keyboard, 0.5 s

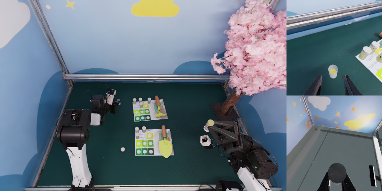R 229 469 271, -87 -44 23, -24 -3 -97, 19. L -166 827 649, 39 42 82, 91 0 -42, 38. Camera 895, 1 76 65, 100 -1 0

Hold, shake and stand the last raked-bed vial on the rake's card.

R> a18 r4 w89 k44 q15 j26 x13 L> d5 f42 w18
